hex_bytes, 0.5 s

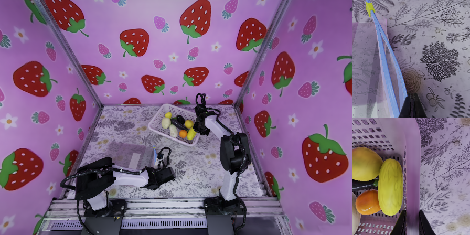R 157 796 527, 3 96 29, 89 11 -43, 18. L -107 879 313, -1 76 65, 98 12 -12, 4. Camera 900, 0 78 63, 100 0 0

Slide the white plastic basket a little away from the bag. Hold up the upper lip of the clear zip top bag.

8698508228237FC788FFF8467DD79D8107EE823FFF
